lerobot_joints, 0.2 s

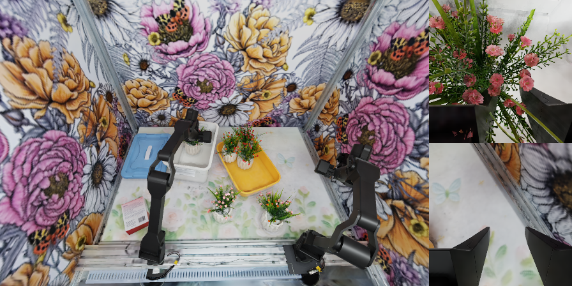R joints -31 72 66 -55 0 0, 259 -465 190, 42 -27 -87, -52 -85 1, 43. L joints -15 129 119 -49 4 -7, 540 153 125, 48 -19 -86, -17 -98 12, 26. Camera -141 89 882, 65 -3 -76, -2 -100 2
{"right_j1.pos": -31.4, "right_j2.pos": 71.6, "right_j3.pos": 66.4, "right_j4.pos": -54.9, "right_j5.pos": 0.3, "right_j6.pos": -0.4, "right_grip.pos": 50, "left_j1.pos": -14.6, "left_j2.pos": 129.1, "left_j3.pos": 119.2, "left_j4.pos": -49.3, "left_j5.pos": 3.6, "left_j6.pos": -7.4, "left_grip.pos": 30}

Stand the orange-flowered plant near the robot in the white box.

{"right_j1.pos": -31.4, "right_j2.pos": 71.6, "right_j3.pos": 66.4, "right_j4.pos": -54.9, "right_j5.pos": 0.3, "right_j6.pos": -0.4, "right_grip.pos": 50, "left_j1.pos": -15.6, "left_j2.pos": 116.9, "left_j3.pos": 109.2, "left_j4.pos": -52.7, "left_j5.pos": 0.7, "left_j6.pos": -7.0, "left_grip.pos": 31}
